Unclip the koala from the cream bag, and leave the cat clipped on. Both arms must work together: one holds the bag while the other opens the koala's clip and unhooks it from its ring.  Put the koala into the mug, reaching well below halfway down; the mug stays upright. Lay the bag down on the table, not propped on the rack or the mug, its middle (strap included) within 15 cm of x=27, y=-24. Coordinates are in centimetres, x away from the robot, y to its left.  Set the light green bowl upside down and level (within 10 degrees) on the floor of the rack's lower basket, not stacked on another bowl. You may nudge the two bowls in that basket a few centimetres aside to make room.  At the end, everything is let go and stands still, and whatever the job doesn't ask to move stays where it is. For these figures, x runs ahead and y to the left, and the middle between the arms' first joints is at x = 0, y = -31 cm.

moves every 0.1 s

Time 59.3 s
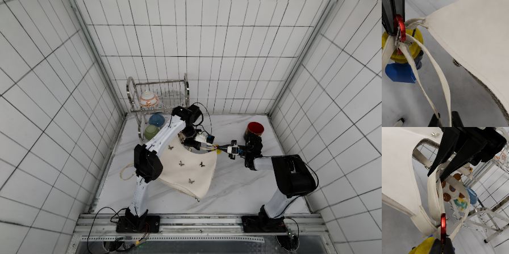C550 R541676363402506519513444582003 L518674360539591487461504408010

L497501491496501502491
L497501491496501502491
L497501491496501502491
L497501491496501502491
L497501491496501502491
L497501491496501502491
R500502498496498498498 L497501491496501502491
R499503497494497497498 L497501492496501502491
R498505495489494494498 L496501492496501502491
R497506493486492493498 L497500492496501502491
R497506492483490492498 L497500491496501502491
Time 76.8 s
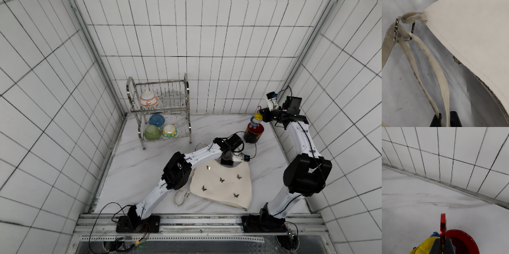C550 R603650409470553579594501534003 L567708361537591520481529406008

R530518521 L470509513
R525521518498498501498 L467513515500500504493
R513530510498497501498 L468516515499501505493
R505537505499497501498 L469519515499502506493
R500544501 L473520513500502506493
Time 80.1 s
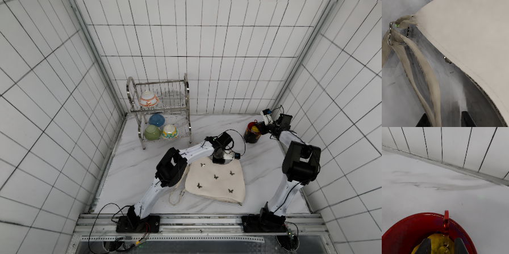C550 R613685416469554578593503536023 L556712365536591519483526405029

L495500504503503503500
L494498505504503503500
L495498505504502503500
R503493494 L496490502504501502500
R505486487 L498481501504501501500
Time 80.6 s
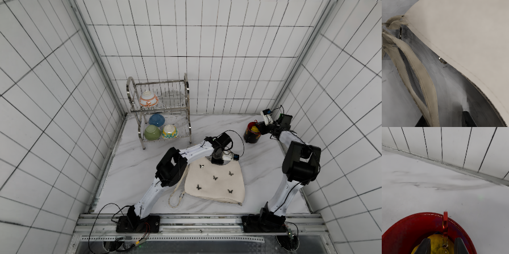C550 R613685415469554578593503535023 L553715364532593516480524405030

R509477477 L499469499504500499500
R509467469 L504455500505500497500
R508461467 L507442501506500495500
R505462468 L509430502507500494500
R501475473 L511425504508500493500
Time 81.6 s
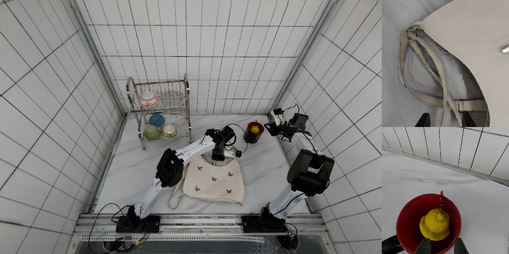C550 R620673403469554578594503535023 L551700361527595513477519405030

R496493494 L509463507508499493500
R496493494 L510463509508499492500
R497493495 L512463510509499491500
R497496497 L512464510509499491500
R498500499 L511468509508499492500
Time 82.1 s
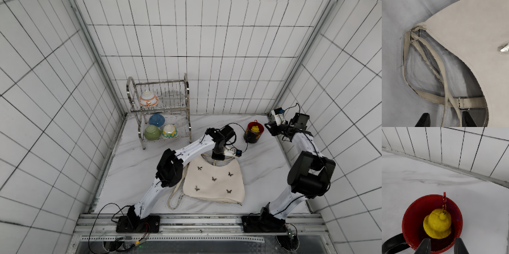C550 R619670402469554578594503535023 L552698361528595514478521405030

R499503500 L509471507507499493500
R499502500 L506475506506499494500
L503484503504499496500
L501495502
L500504500
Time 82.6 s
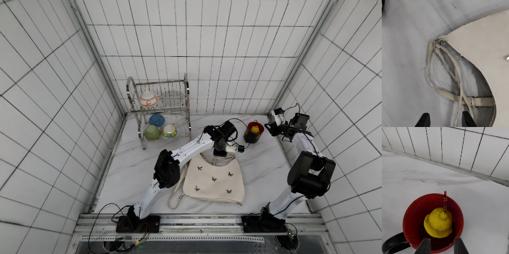C550 R619671402469554578594503535023 L554688364535591521480529406030

L499510499
L498510498498500502500
L498510498498500502500
L498510498498500502500
L499508499
L500506499
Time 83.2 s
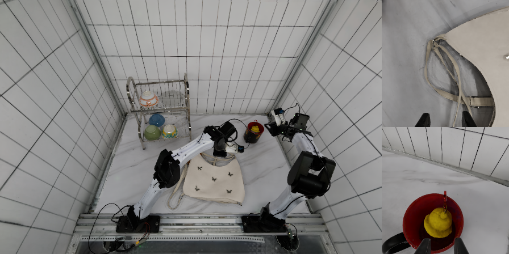C550 R619671402469554578594503535023 L554689363534592521480529406030

L500505500
L500505500
L500505500
L500505500
L500505499
L500503499
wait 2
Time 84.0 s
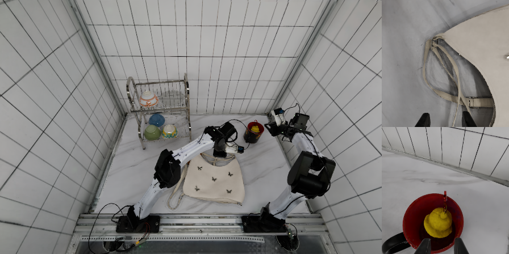C550 R619671402469554578594503535024 L554691363534592520480528406030

hold
hold
hold
hold
hold
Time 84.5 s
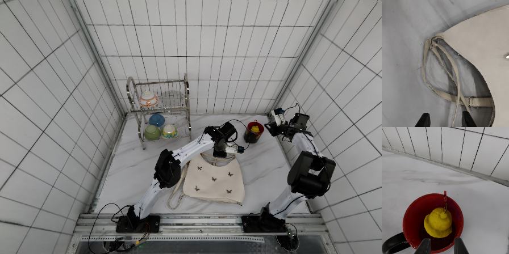C550 R619671402469554578594503535024 L554691363533592520480528406030

done
